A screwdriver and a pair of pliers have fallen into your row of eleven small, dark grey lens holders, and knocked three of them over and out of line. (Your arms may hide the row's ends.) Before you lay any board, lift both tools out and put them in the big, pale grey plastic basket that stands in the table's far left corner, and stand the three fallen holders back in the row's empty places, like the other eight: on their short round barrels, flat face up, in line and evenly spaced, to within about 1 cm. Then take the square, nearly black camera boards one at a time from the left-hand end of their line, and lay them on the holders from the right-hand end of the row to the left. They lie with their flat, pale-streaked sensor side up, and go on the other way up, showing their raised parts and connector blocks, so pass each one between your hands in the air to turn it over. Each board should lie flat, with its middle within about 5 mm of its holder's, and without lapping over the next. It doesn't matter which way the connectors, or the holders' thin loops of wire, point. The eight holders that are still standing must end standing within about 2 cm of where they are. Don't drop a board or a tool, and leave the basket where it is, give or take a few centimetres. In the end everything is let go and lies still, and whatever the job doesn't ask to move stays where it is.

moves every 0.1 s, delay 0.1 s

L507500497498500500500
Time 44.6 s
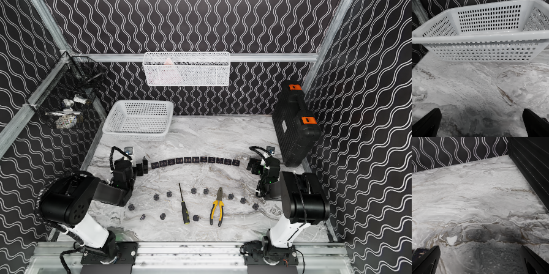C551 R565703379503544590599514490093 L412699377486534593599511511093

L514499494496501500500
L525497490493501499490
L531492487492500499490
L535490486491499499485
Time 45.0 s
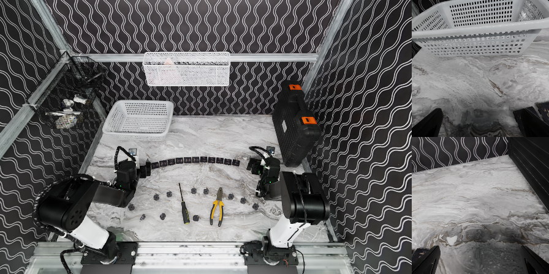C551 R565703379503544590599514490093 L420699374490540591599512506084

L535494484488498499490
L524499485488497500494
L522501483487496500490
L524501482487496501490
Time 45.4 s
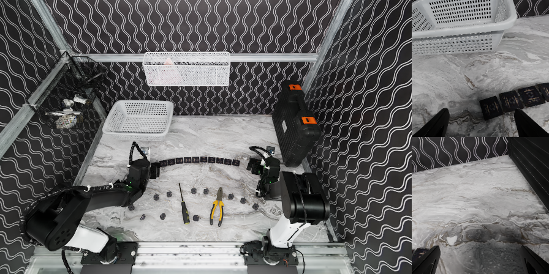C551 R565703379503544590599514490093 L433697370494549587599512501071

L524498484489496500494
L528495483489497500489
L527496482488497500489
L526496482488497501494
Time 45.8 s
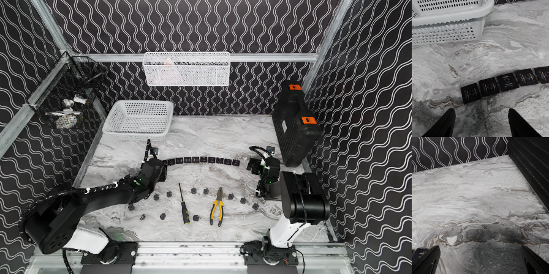C551 R565703379503544590599514490093 L444696365496559581599511498056

L529498480487497501492
L528502479486497502492
L530504477485497503495
L517503483489496503500
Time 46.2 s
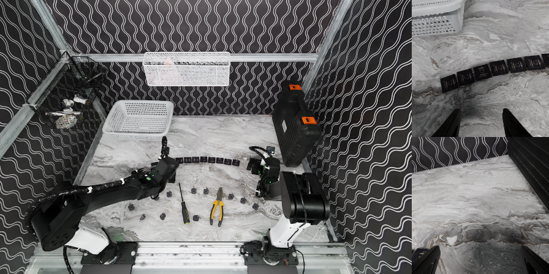C551 R565703379503544590599514490093 L458694360499568574599509494049

L517502483489497503500
L520502482488497503500
L530499481486498502500
L525500483489499501500
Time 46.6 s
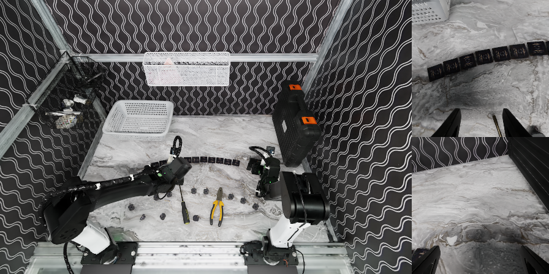C551 R565703379503544590599514490093 L467694356498575566599509493049

L523501481488499502500
L523503479487499503500
L531501479486500502500
L535501476485501502500
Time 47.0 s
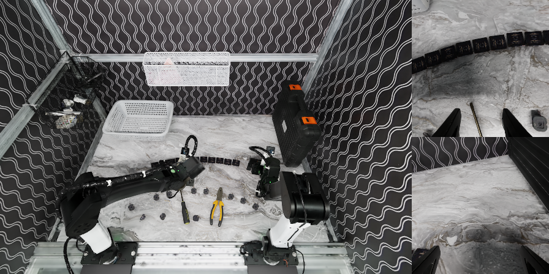C551 R565703379503544590599514490093 L478693352500581559599507490049

L533502475484500502500
L529503477485500503500
L528504476484500503500
L528504474484500504500
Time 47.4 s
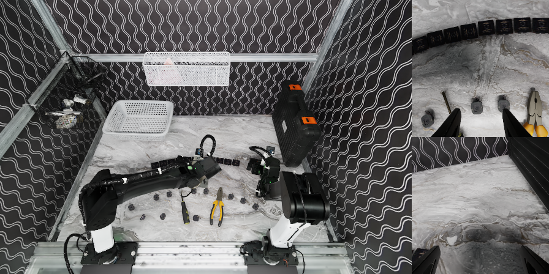C551 R565703379503544590599514490093 L492692346503588548599504487049

L523503477486500504500
L524504476486500504500
L524505475485500505500
L517505480488500504500
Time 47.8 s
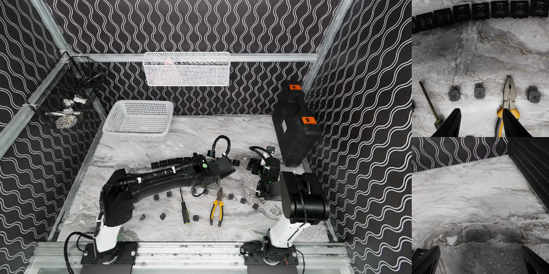C551 R565703379503544590599514490093 L504691342505592538599501485049

L516507479488500505500
L512507479488500506500
L514506484489500504500
L510511484490500505500
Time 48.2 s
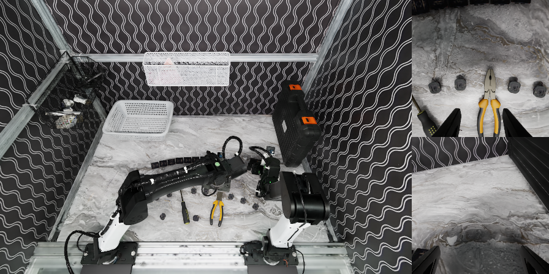C551 R565703379503544590599514490093 L513692338506595530599499483049

L503515485490500506500
L502515487491500505500
L500515488492500505500
L498513490494500504500
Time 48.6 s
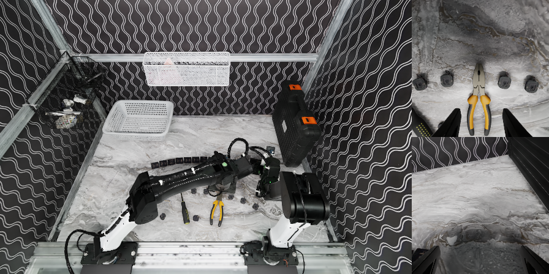C551 R565703379503544590599514490093 L515695335505597522598499483049

L497512493495500503500
L496512494496500503500
L495515495496500503500
L495517496496500504500
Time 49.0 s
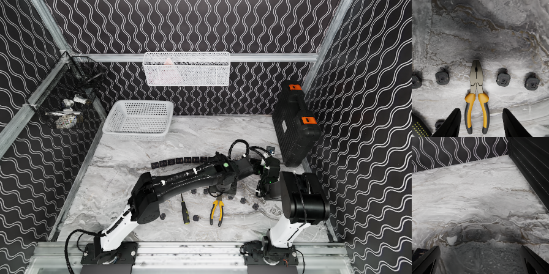C551 R565703379503544590599514490093 L516696334505598520598498482049

L494515497496500504500
L496511497497500503500
L495510497498500503500
L495509497498500504500
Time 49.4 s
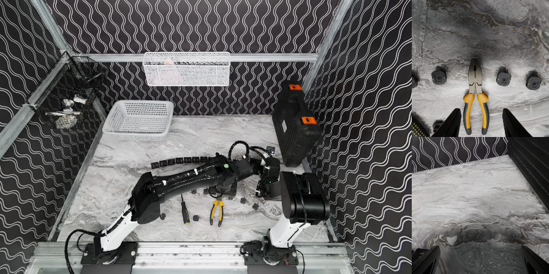C551 R565703379503544590599514490093 L517698334506598518598498482049

L494509497498500504500
L494508497498500504500
L494507497498500504500
L495506498499500504500
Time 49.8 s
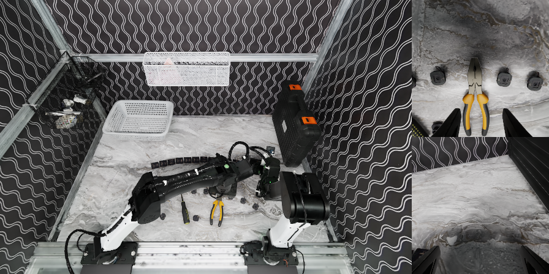C551 R565703379503544590599514490093 L516699333504598518598499482049

L496504498
L498500499
L499497501
L500496502
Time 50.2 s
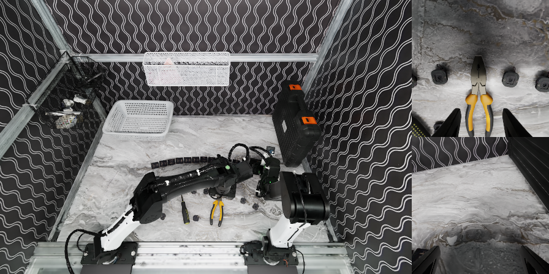C551 R565703379503544590599514490093 L515701333501599516598502482049

L501496502
L502496501
L502496501
L501496502
L500498502
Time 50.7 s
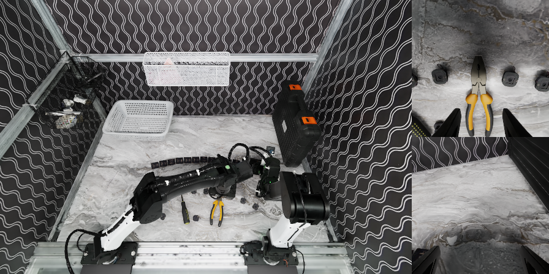C551 R565703379503544590599514490093 L515701333502599516598501482049

L500498501
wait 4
L509503505502500495500
L519508509503500491500
L513520506502500493500
L505529502501500496500
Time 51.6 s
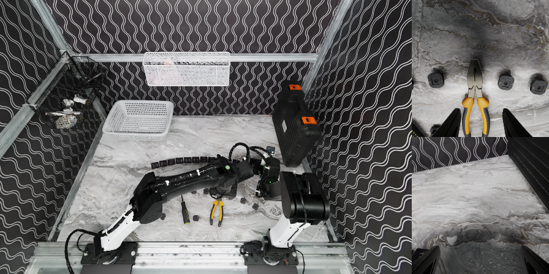C551 R565703379503544590599514490093 L518702334506598519598498482049

L499527499
L499519499500500499500
L501512501
L500512500500500499500
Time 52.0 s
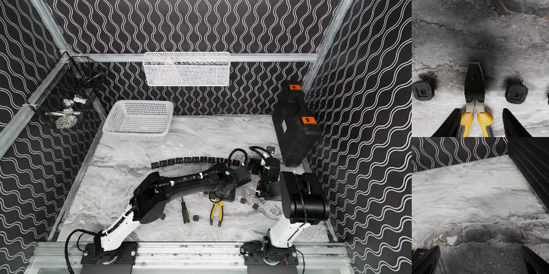C551 R565703379503544590599514490093 L516711334504598518598499482049

L497513499
L499507500
L498509500
L497510499499500501500
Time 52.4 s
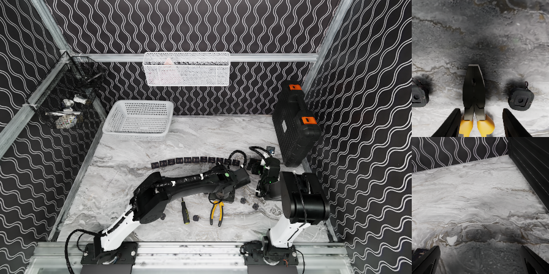C551 R565703379503544590599514490093 L516714333503598518598500482049

L496510499
L497509500
L494511499
L493511498499500501500
